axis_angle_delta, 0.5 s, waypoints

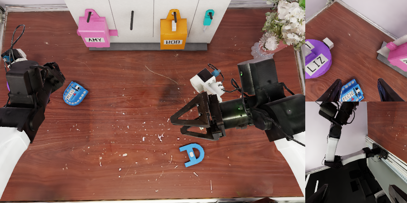R 242 -69 313, -13 95 -30, -14 -31 -94, 90. L 430 305 161, 73 15 -67, 44 -85 30, 56. Camera 159 2 859, 24 -1 -97, -2 -100 1

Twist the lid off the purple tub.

right position: 0.1 0.0 0.1; rotation: 0.67 -0.41 0.62 0.2; gripper: 9.0
left position: 1.1 11.8 -3.6; rotation: -0.43 0.65 0.62 57.0; gripper: 5.6
